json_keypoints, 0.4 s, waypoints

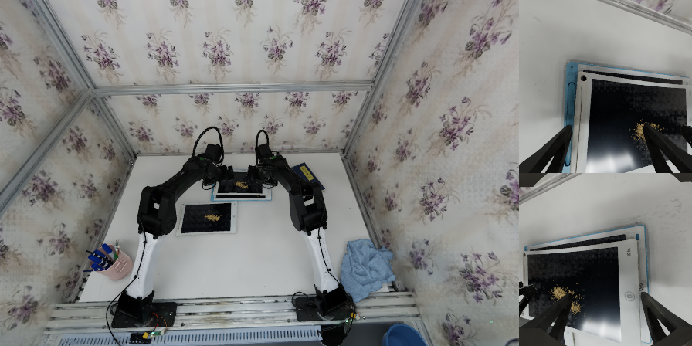R 529 -96 48, 39 22 -90, -8 -96 -27, 90. L 541 75 47, 41 -22 -88, 5 -96 27, 90. Camera -125 -70 894, 63 -3 -77, -3 -100 1
{"right": {"points": [483.1, -123.0, 155.0, 533.9, -43.5, 62.6, 524.8, -149.3, 32.5]}, "left": {"points": [491.1, 102.0, 153.0, 543.6, 22.2, 61.8, 538.1, 128.5, 32.4]}}

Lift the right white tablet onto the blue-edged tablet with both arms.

{"right": {"points": [488.8, -137.6, 146.4, 534.9, -54.7, 54.6, 531.3, -160.6, 23.5]}, "left": {"points": [492.9, 114.1, 146.3, 536.8, 30.2, 54.3, 536.6, 136.3, 23.7]}}
